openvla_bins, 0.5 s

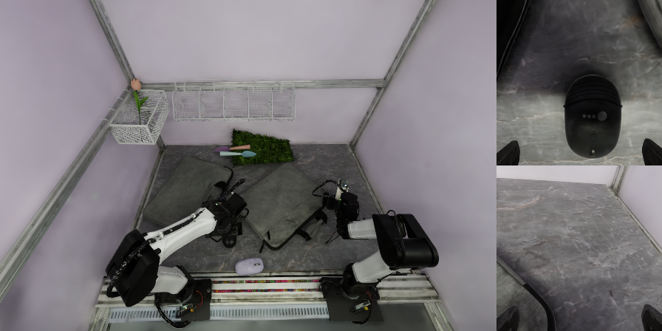R 413 129 936, 24 -43 87, 97 8 -23, 91. L -94 262 822, -3 45 89, 100 -6 7, 91. Camera 875, 0 -64 -77

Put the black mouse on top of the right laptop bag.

128 128 128 128 128 128 255 137 140 138 129 129 125 255
